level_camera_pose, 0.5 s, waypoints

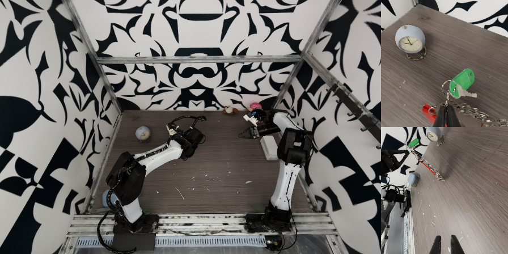R 288 734 527, -92 39 -2, 31 76 57, 12. L -90 714 483, -44 57 69, 84 0 54, 1. Camera 885, 0 78 62, 100 -1 0
R572684382408539498531576557012 L477678371456557569584500554001

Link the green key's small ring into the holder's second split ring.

R572684382408540498531576556012 L479679365456557569584501554000
